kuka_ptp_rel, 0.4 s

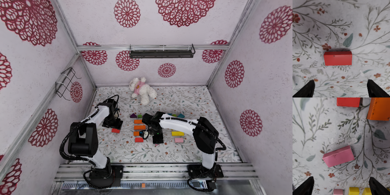R joints 56 111 83 -64 1 -37, 199 -17 68, 0 -4 -100, 100 5 0, 84. L joints -4 94 63 -61 1 8, 269 288 76, -2 -1 -100, -20 -98 1, 83. Camera -128 52 887, 64 0 -77, -1 -100 -1

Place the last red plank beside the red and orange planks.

R: PTP_REL {A1 0.00, A2 0.14, A3 0.22, A4 -0.10, A5 -0.40, A6 -0.98}
R: GRIP(84.6)
L: PTP_REL {A1 -0.10, A2 -0.14, A3 -0.07, A4 0.10, A5 0.00, A6 -0.44}
L: GRIP(84.2)
